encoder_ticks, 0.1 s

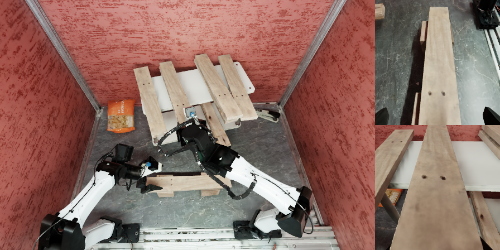R joints 53 84 84 -25 34 16, 337 -19 366, 91 25 -34, 26 -96 0, 66. L joints -16 71 44 -41 53 61, 197 107 168, 0 -83 -55, -100 -1 2, 93. Camera -99 -18 1005, 56 0 -83, -3 -100 -2
2646,3005,2999,1768,2440,2231,66,1866,2851,2553,1577,2649,2743,93

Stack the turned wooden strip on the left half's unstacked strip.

2613,2985,2968,1800,2411,2201,60,1866,2851,2553,1577,2649,2743,93
